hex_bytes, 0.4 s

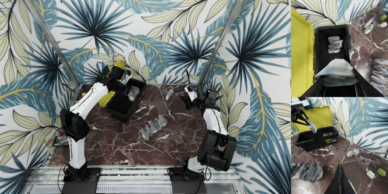R 240 659 520, -62 38 68, 74 0 67, 0. L -125 660 591, 30 81 51, 87 0 -50, 56. Camera 894, 0 78 62, 100 0 0

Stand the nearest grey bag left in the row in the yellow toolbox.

800800800800800800FFF74C793A4E8337487B6931
